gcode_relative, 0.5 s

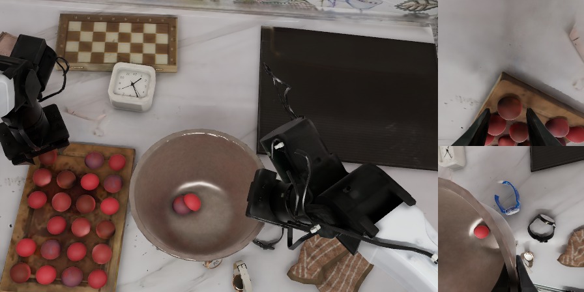R 232 -137 160, 31 26 -92, -18 -93 -32, 8. L 365 223 41, -2 0 -100, 42 -91 0, 48. Camera -4 -7 863, 42 -9 -90, -4 -100 8

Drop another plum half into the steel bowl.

T1 G91 G1 X0.0 Y0.0 Z0.0 A0.0 B0.0 C0.0 S0.0
T2 G91 G1 X-6.0 Y1.8 Z-1.4 A0.1 B1.1 C0.0 S26.7
